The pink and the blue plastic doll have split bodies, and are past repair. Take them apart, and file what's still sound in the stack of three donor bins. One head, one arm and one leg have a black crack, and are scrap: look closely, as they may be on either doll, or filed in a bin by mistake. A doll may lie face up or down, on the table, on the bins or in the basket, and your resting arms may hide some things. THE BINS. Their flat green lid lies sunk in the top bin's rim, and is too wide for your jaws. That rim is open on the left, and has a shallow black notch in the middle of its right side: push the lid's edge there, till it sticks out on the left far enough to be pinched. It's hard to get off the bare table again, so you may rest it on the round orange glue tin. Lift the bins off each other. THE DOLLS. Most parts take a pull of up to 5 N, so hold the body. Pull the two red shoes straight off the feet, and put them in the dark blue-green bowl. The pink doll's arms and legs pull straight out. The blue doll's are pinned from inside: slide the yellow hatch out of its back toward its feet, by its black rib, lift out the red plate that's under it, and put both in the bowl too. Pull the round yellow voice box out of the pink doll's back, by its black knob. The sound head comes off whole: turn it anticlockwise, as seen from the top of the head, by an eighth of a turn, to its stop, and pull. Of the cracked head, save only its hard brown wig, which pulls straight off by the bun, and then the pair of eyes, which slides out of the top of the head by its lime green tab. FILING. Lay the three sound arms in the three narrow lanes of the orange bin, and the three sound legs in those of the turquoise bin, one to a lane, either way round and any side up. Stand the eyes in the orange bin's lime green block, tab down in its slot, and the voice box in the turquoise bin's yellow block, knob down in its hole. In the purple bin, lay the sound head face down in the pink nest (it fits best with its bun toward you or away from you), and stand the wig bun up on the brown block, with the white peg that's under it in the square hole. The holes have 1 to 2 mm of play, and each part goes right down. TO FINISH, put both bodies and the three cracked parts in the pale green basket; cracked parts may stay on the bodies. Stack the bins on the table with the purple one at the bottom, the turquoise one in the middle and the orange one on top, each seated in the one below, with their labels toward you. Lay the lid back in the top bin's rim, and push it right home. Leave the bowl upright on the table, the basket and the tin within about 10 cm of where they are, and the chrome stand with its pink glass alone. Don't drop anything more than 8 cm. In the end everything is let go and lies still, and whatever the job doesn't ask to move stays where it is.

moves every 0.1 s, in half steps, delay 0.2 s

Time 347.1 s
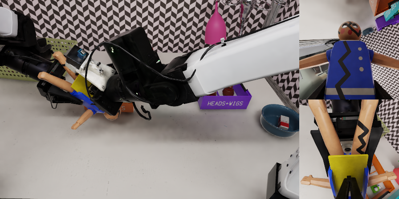C541 R466586352429549551537464586005 L464589354591536480533465587060

R477398523516506541496 L498508496
R477400523516506539496 L498508496
R479402521516506539496 L500508496
R479402521516506539496 L500510496
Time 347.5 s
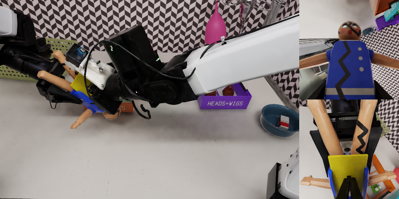C541 R466585352429549551538465586005 L464589354591536480533466588060

R479404521518504537496 L500510496
R479406521518504537496 L500510496506504500490
R479414517517502533496 L500510496506504500490
R481422515515502529496 L500510496
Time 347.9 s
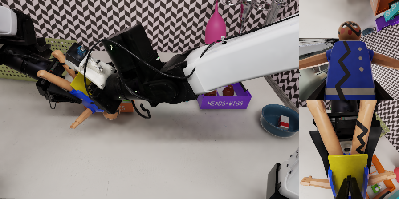C541 R466585352429549551539466586005 L464588354591536480533466588060

R482432509513500523496 L500508496504502500490
R484444505513496519496 L500508496
R484454501511494513496 L502508496
R486464497510492508496 L502506496506502498490
R486474493508492504496 L500506496506502498490
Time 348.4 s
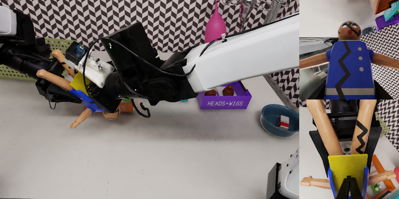C541 R466584352430550551538466586005 L464588354591535480532467589060

R486484491508490502496 L500508498506502500490
R482482489508490502496 L500508498506504500490
R478478489508490502496 L500508498506504500490
R475474487508490502496 L500510498508504502490
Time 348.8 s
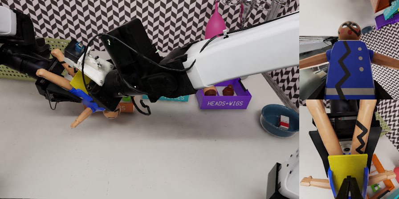C541 R466584352430551550537467587005 L464587354592534480531467589060

R470470489510490504496 L500512498508504502490
R468468491510492506496 L500514498508504504490
R462464490512492509496 L500516500510504504490
R458460488512492511496 L500518500510504506490
